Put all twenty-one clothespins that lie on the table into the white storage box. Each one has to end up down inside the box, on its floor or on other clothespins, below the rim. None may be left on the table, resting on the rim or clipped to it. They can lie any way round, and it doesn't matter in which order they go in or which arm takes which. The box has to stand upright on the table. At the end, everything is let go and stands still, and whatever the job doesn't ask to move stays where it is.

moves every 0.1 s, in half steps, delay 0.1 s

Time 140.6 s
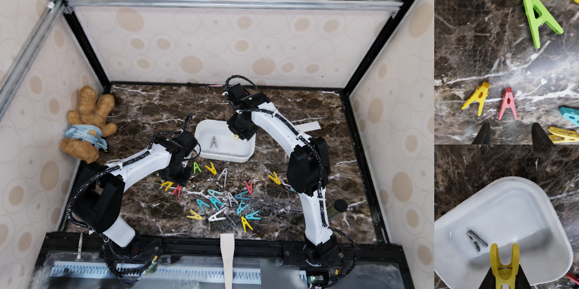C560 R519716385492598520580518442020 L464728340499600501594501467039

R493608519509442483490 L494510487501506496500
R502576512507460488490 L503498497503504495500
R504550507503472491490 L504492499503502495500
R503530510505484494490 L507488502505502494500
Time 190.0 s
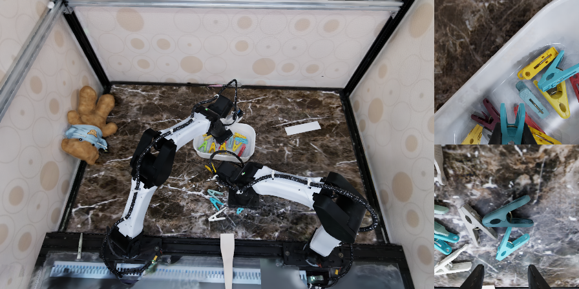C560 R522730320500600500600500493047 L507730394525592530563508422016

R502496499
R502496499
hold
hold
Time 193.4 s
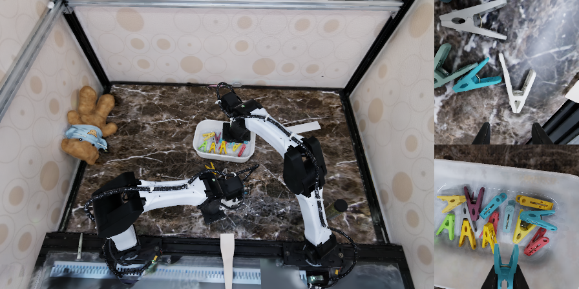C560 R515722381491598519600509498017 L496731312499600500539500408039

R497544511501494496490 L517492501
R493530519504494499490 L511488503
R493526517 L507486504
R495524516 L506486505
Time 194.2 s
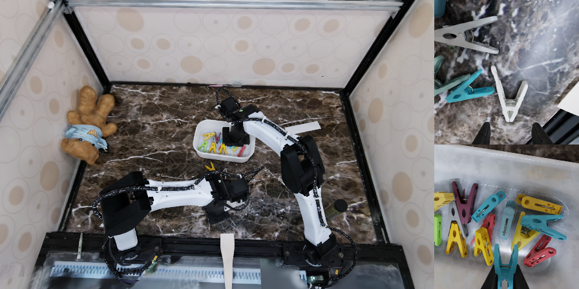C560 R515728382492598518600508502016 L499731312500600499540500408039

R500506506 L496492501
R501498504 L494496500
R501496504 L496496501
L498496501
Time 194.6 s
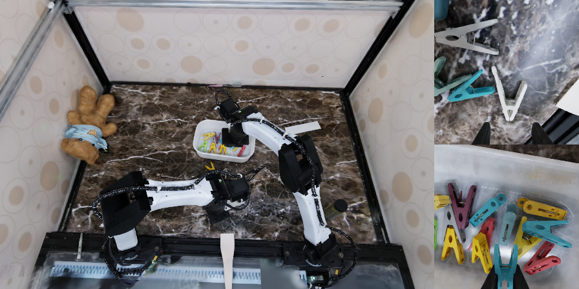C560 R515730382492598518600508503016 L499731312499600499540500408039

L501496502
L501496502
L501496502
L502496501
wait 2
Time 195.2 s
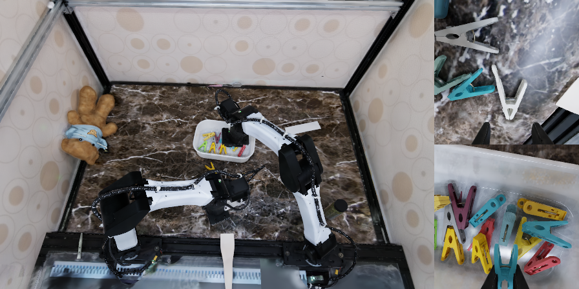C560 R515730383492598518600508503016 L499731312499600499540500408039

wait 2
R500496500500502500520 L504528501502502499500
R500496500500502500520 L509556501501504498500
R502460499502500501517 L504570501
R502424499505498503500 L494576495499504504500
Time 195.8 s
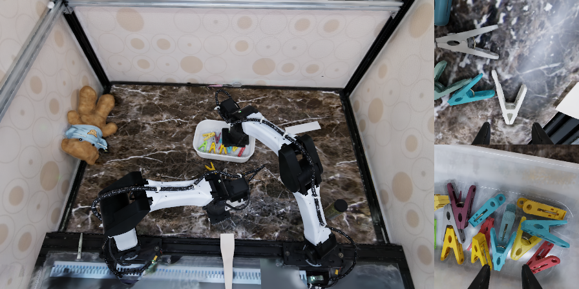C560 R515730382492598518600507503035 L500732312502600500540500408039

R513408494505490503500 L490566495496504507500
R523402487505482503500 L490556495497504509500
R551414470499464498500 L488544493496504507460
R574426461498452492500 L483538493497504509460
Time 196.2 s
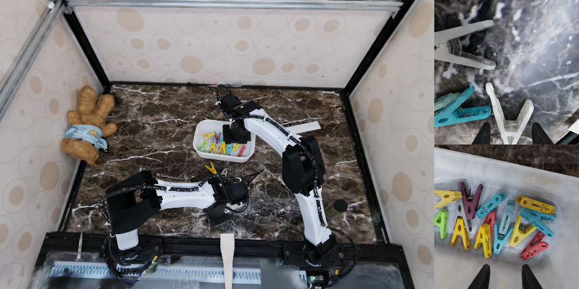C560 R516721382492598518599507508035 L500739312501600500540500408030

R590442453497438490500 L487492498499502504479
R594456446498430488500 L491450505501502502482
R585466449505424490500 L474416512501496502482
R572470455510422493500 L463390522501492502483
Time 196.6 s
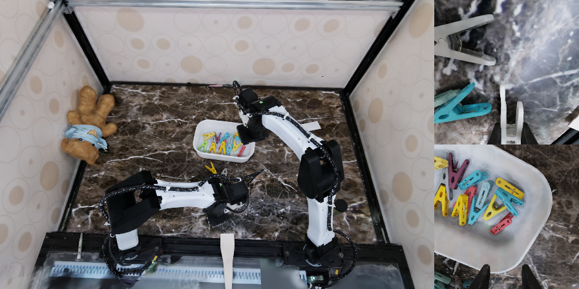C560 R533713375494599515593500536035 L500734312501600500540500408018

R565480445510422493506 L441386552503484503490
R559488440510422493506 L423390578502476506490
R536502420508422491508 L423418611502468508490
R516510407505420490505 L434442631504464505490
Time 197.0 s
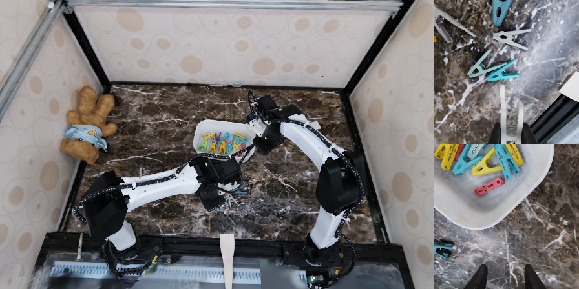C560 R544713366495599513577495563041 L494716323506600503551500414018

R492516404504422493506 L449464647505462503490
R473520404504424493500 L465478657504460501490
R453526410501426496507 L488494665503460497490
R444530415499430496505 L505504668504460493490
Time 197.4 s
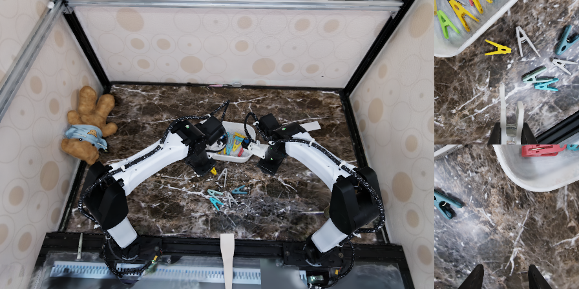C560 R544717347497600509544493590050 L487704352509599511574501432018

R433538424494432495507 L537520675509458487490
R428544430492434494500 L561536684513456481490
R424540444493438496500 L575572655511458482490
R425542452491442497500 L578602625509460483490
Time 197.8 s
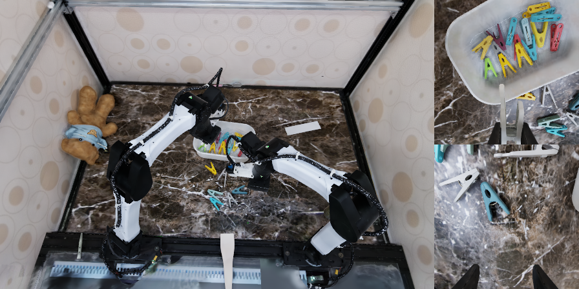C560 R534722337498600506513494599057 L493705376513597519585500447018

R441538464491452497500 L549626564500466492490
R448530474494460500500 L528636529493470496490
R462518486496472501500 L506610505490478501490
R472514490497480503500 L498592492487486506490
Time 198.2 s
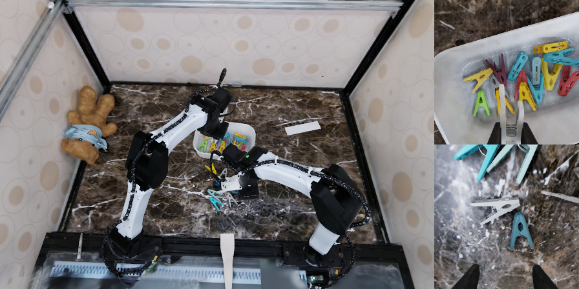C560 R526728332501600502489498599057 L499720386513597520592495462018

R483508493497488503500 L498566494491492505490
R488504493497494503500 L501552498495496504490
R490500495497496503500 L501546498
R490500495497496503500 L501542498
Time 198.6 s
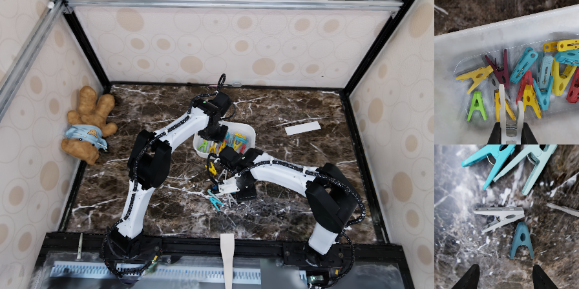C560 R524729332501600502484499599057 L499725385512598518594495467018

R492500494497496503500 L501542498
R493502492 L501540498
R493502492 L499538498495502504490
R494502494 L499528498
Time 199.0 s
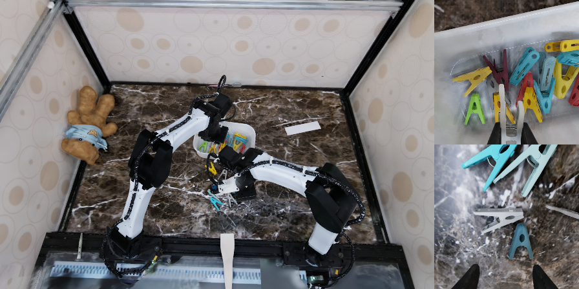C560 R523729331501600502483499598057 L499727385511598518594495467018

R496502495 L498512501
hold
L501496502
L500496500
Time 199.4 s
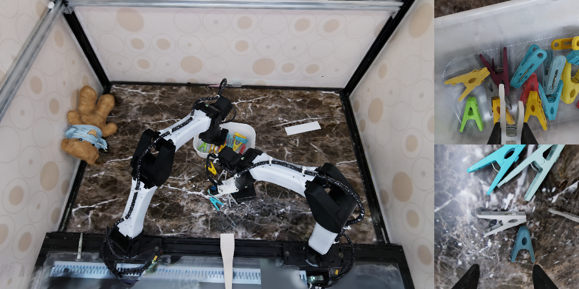C560 R523730331500600500482500598057 L499730385510598516594496467018

L498496501
hold
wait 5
R502492506 L500496500500500500518
R503482510500496500500 L502496499500500500519
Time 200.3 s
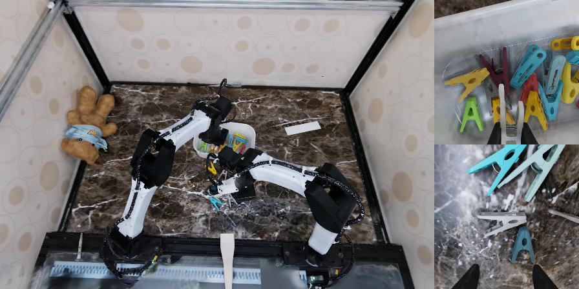C560 R523730331500600500482500598057 L499730385510598516594496466018

R497486526500492500500 L500496500500500500516
R493492540500490500500 L501498502
R498506534499492498500
R504514520497496497500
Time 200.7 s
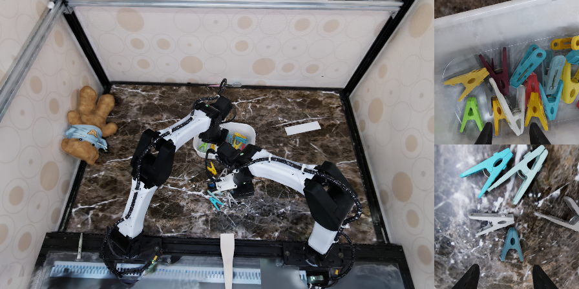C560 R521728335498600501478498598057 L499730385510598516594496466035

R506510505
R504502505
R502500506
R502500506
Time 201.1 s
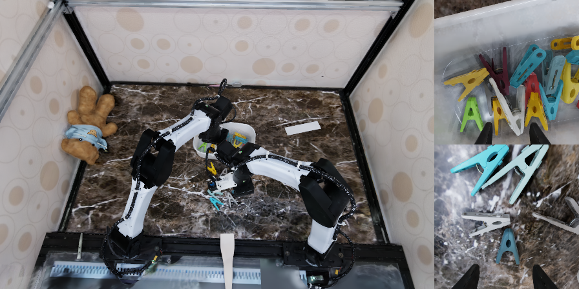C560 R521730336500600500477500597057 L499730385510598516594496466035

R502500506
R502500506
R501500504
hold
hold
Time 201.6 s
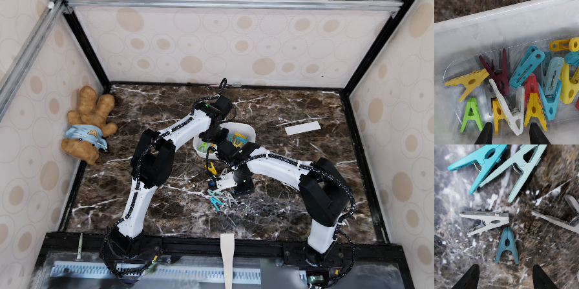C560 R521730336500600500477500597057 L499730385511598517594496466035

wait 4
R501530502500498500500 L500470500502500499500
R502560506 L498438501505500496500
R506570500 L489426499506496498500
R512568492 L479420494506492500500
R508548491499498498492 L460426485506486505500
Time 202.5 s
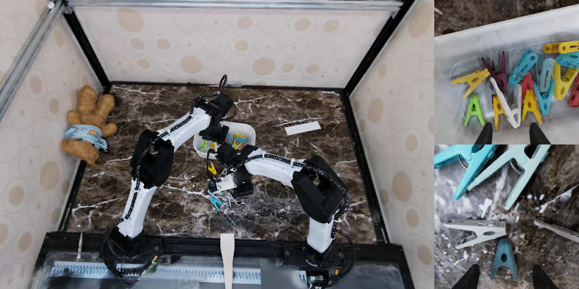C560 R522737337500600499476501597057 L499725386511598517594495466035

R506536494499498498492 L444434482504478507500
R506526494499500496460 L433440485509470508500
R510522491497500497460 L423450488511464507500
R508480491499500498468 L420456493514462506500
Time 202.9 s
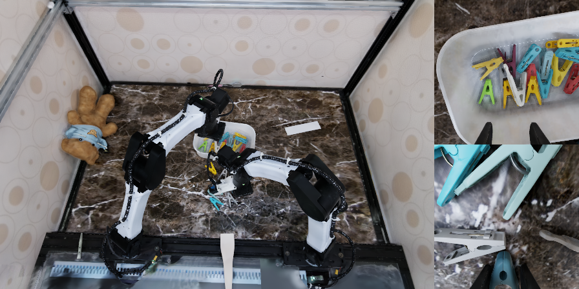C560 R522740337500600500476500597019 L493716383507597521597499475035

R502436499502500501481 L425456500520462502500
R511406503502504501481 L425460496520460502500
R517380509505508503481 L424464492521460502500
R530370537508520506490 L423472482520460502500
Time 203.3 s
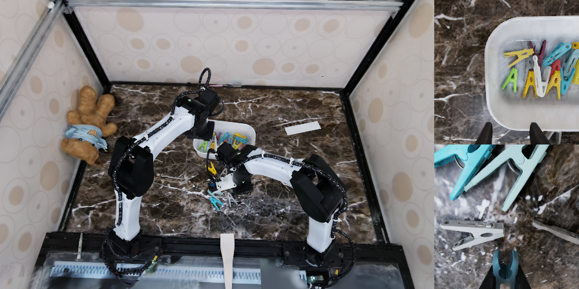C560 R521734338499600500477499597019 L484712381501596527599502488035

R541374559509530508490 L423480475520460502500
R540406590507540508490 L440486462521460502500
R533436609505548509490 L456492451521462502500
R519458622504552513490 L477502444521462502500
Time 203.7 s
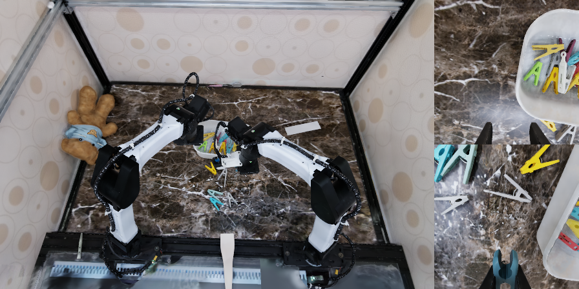C560 R525715352492599509493491599019 L473711375494595532600504505035

R506476628503552516490 L494508441521460502500
R486486645510552524490 L514526443518460503506
R466486661520552530490 L522540447514458506506
R455516646518550530490 L531530459517458507500
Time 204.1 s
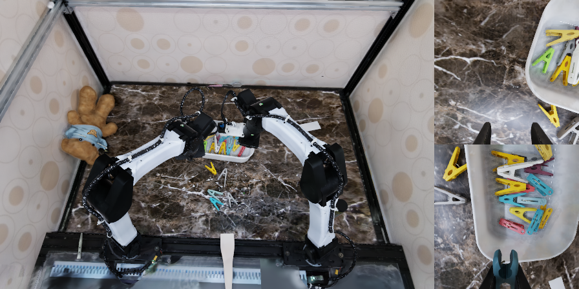C560 R525710380486597518523485596019 L476714363487592537598506521041

R448546625515548529490 L536526466517458507500
R462580566502540520490 L536528474517458509500
R474598525495532512490 L536526481521456506500
R489574504494524508490 L536526487523456506500
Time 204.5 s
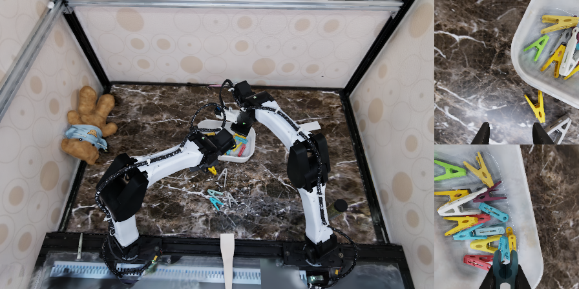C560 R520720393482595524541485590019 L485718358481590540594505534041

R496554499495518506490 L534530489523458508500
R499530498497512503490 L532534494521462508500
R500518494496508501490 L527536498521466508500
R500516492496506501490 L513534502519470507500
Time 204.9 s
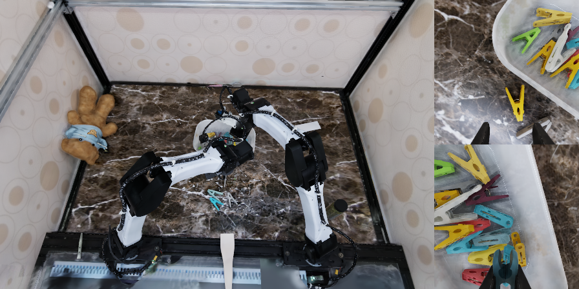C560 R520727392482596522547489587019 L495724357474586544587502549041

R500514492 L504532505517476507500
R500514492 L495524504511482509500
R500512494 L490516503509488508500
R500512494 L487508500507492508500
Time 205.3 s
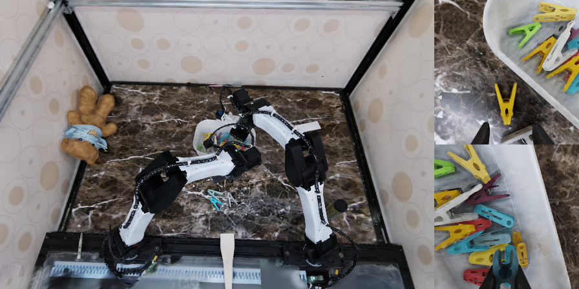C560 R520727392482596521548490587019 L499730358470584545582499558041

R501512496 L485504498505496509500
R499508496 L484504496503496510500
R496502501 L484504496503498510500
R497500503 L484504496503498510500
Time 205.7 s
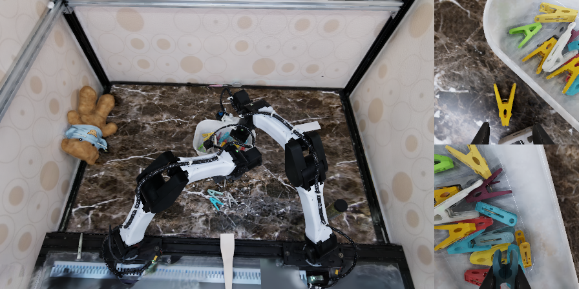C560 R521729391483596520549491587019 L499729358469584546581498559041

L484504496503498510500
L484506496501498510500
L486506496500498508500
L489504497500498506500
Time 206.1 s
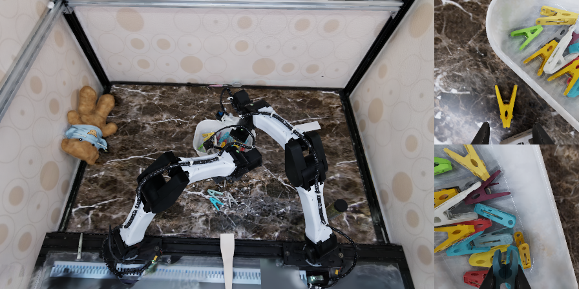C560 R520729391482596521550491586019 L497730358466582546581499559041

L493500498
L497500497
hold
hold
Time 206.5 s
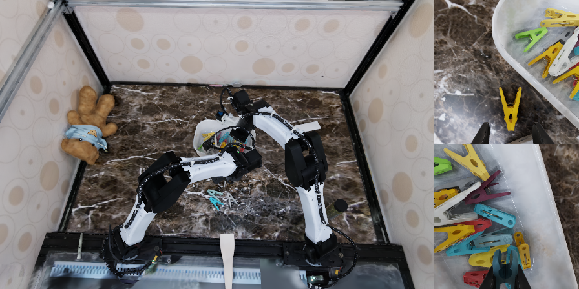C560 R520729391482596521550491586019 L497730357465581547580500560041

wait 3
R500498500501500498517 L493530511
R500498500502500499517 L485560519
R502460501504500501515 L483570520
R506424500507500502500 L486562521500500500500
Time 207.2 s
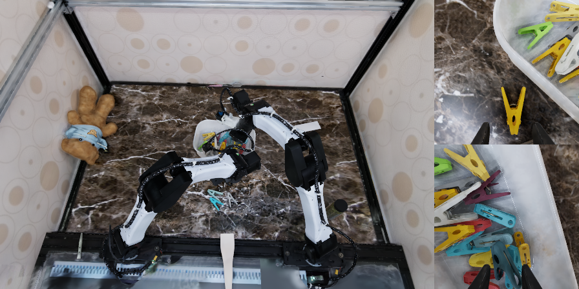C560 R520729391482596521550491586035 L495735357464581546580502560041

R520412490504502501500 L492542521501500498500
R531402484504504501500 L497530518501500498500
R554412465500508500500 L495528512
R577426449496514499500 L492530509496500501500
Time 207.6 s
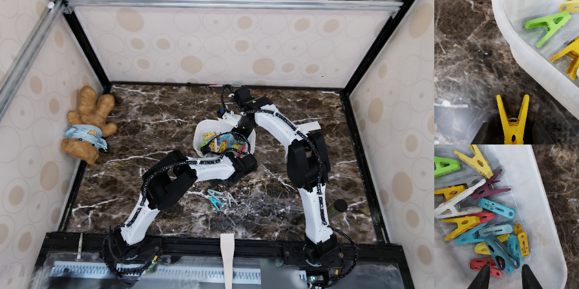C560 R522722390483596520550491586035 L494740359463580547580502560041

R588446433491518499500 L491532505494500500460
R587458427489522499500 L490532501492500500460
R571466432496524501500 L493492492491502499481
R562470437502526501500 L499452484492502494484
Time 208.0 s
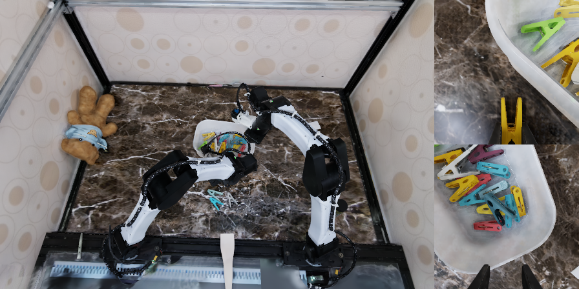C560 R535716381486597518558494581035 L494740360463579549580501560016

R551478428502526501500 L487428472491506497484
R542482424502526499500 L481404464491508499484
R524492415500526500500 L459382477489512499490
R509498407499526498500 L443378486486516502490
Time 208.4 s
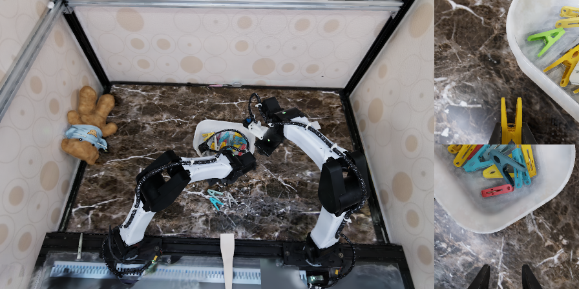C560 R544716367488598515567497574035 L491732357463580547581503559016

R492504404498528499500 L446382516478524490490
R478506406498530501500 L458388546471530475490
R465508414498534501500 L474424579459536460490
R458510419496536501500 L496454597449542449490
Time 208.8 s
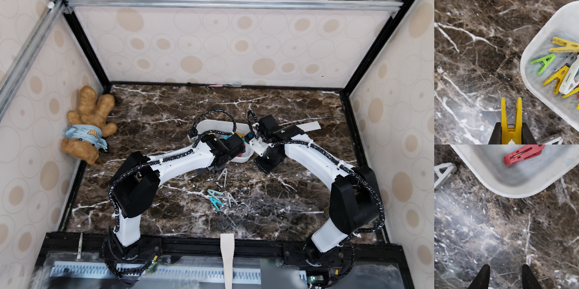C560 R542718350491599512575499566035 L483715361470586542585503553016

R447522424493536496500 L534486611454546445490
R444532427488536493500 L562512613460546445490
R435528438488536493500 L586548597478546456490
R429526444487536491500 L596564581494542466490
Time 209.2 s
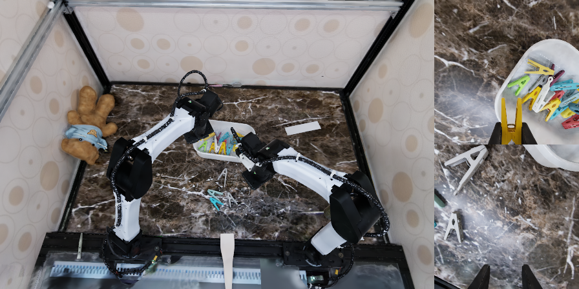C560 R532722337493600507582502557035 L482713382495596527590492543016

R426522458489534493500 L577572541500534479490
R424512469494532495500 L560570524502526487490
R440512481496528495500 L540548509503520491490
R452514487496522495500 L526534503502514493490
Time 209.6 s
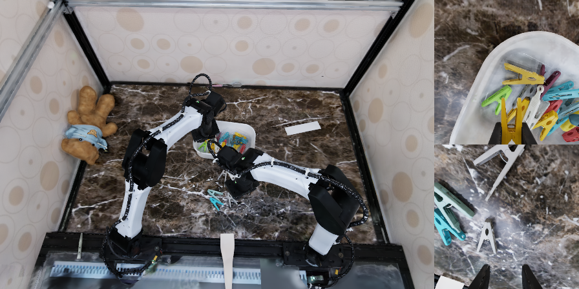C560 R517728330497600501589502545035 L490728386503598520595491531016

R471510494496516495500 L518516503500510494490
R482506497499510496500 L513506502500508494490
R491500499499506498500 L514502504500506492490
R496496499 L514500506501506491490
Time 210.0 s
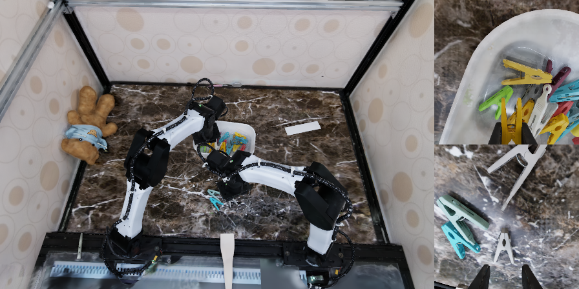C560 R513730329499600500592501540035 L490730385502598519595492529016

R498494501 L514500506501506491490
R496494501 L514500504501506491490
R496494501 L514500506501506491490
R498494501 L514500506501504491490
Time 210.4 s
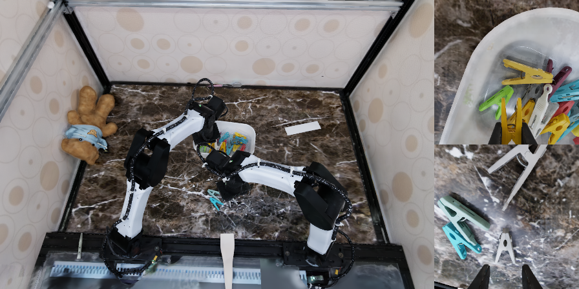C560 R513730329499600500592501539035 L490730385502598519596493528016

R503498497 L513496509501504491490
R505500496 L511498507502502493490
R505500496 L507498504
L503498503
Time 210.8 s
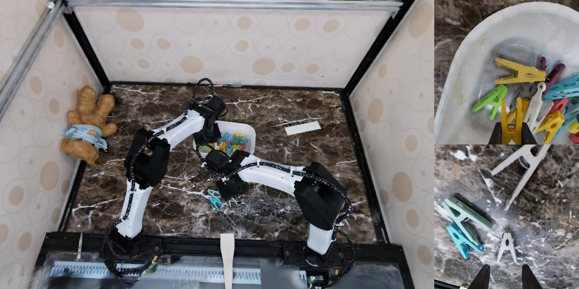C560 R513730329499600500592501539035 L491730385506598518596489526016

hold
hold
hold
R498532501502502499500 L499498498501500502520
R498562499 L499498498501500502520
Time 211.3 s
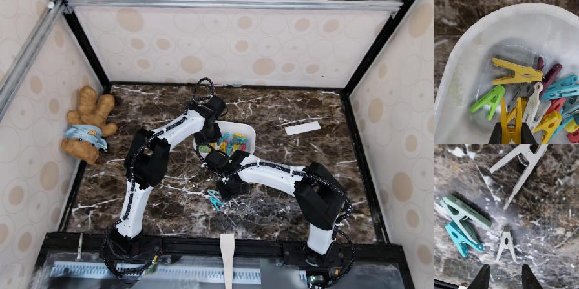C560 R513730329499600499592501539035 L492730386507598519596489526017

R501574496501502498500 L498464499502500499516
R505570496 L494428500506500498500
R502548501502502499500 L488408493504498499500
R503536503504502499500 L484390490503498497500
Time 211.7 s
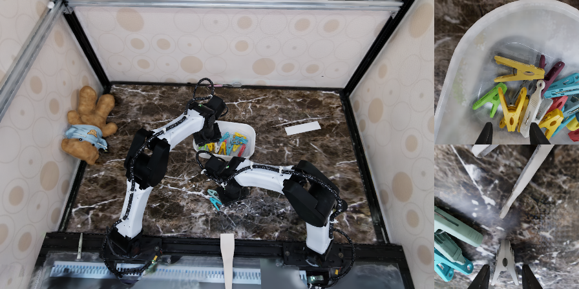C560 R514740327502600497592499538035 L491728385506598517596490526035

R503526503501500498465 L465386475501496498500
R508526500501500498465 L447392462498494499500
R509478510504502499483 L431412444494490500500
R503434518507502504485 L423434432494488500500
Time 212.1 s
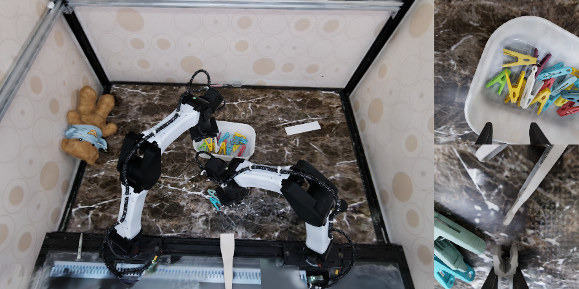C560 R513740327501600498592500539016 L486714381506598518595489528035

R514398531510498505485 L438458421495488497500
R518370547513492509485 L458468425500488494500
R525358589524484516490 L481480418501488491508
R530362618531474518490 L496490411501488491508
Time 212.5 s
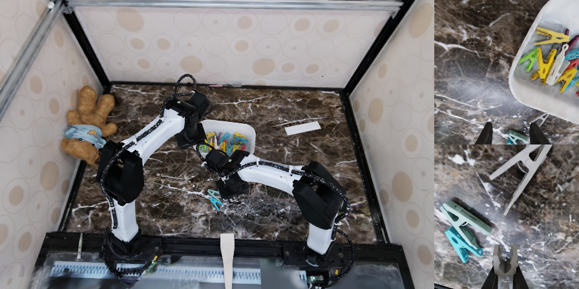C560 R513728332497600502592502539016 L477712369504599514594491532037

R514394655537466520490 L512502404500486492509
R494420678542460523490 L527510404498484492505
R480438688549458523490 L540518412496480493507
R469450693553458522490 L544524419494478494505
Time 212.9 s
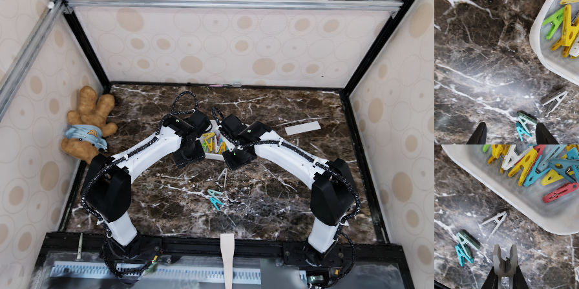C560 R515710360483596520586504550016 L479716351504599509593493536049

R457462693556458520490 L556534429491478497507
R444460699561460521490 L562542431489478499500
R434488679558462518490 L572540447492478500505
R431518657553466515490 L570544456490480501500
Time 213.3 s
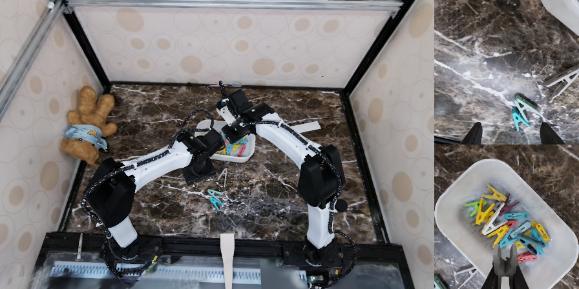C560 R510708388472588538577498563016 L488722339503600505591495541057

R451566592535472506490 L554542471490482503500
R470596547518476499490 L543532485494484500500
R487580512509482495490 L532518496498486499500
R497560503503488497490 L520512498498490499500
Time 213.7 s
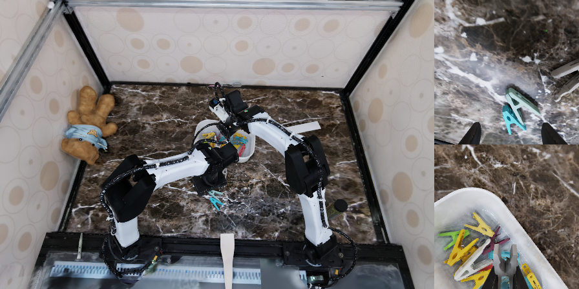C560 R506721396469586541571492570016 L494729334500600500589500545058

R495526506504492501490 L515502500499492498500
R493506511507494504490 L511498501
R491498513507496504490 L511494501
R493500512507496504490 L508494500
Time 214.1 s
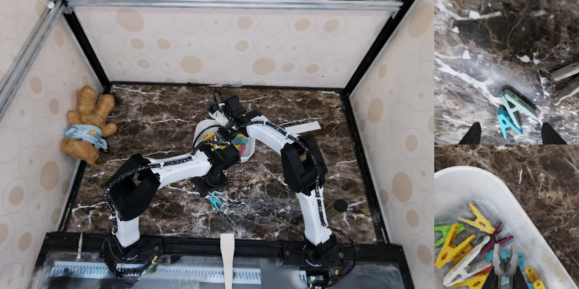C560 R507727395470587539569491572016 L495731334501600499588500547058

R493500511506496505490 L508494500
R493500511506496505490 L508494500
R494502508506496505490 L506496498
R497504505
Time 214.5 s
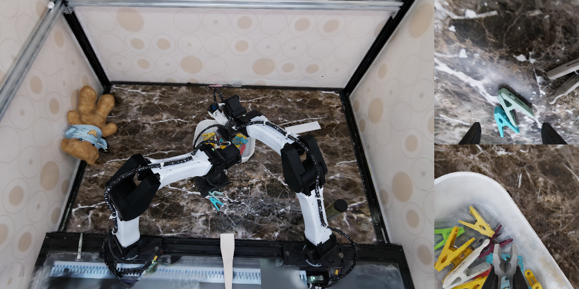C560 R506726396469586541568490573016 L497730335501600500588499548058

R499504502 L497500497
L497500497
hold
hold
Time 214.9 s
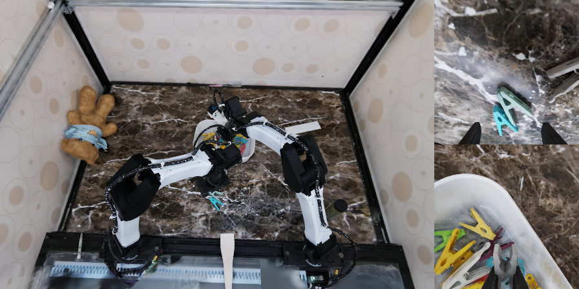C560 R505727396467585541567490574016 L497730334501600500587499549058

hold
hold
hold
R502500499499500498521 L500530500501500502500
R502498499499500498521 L500560500
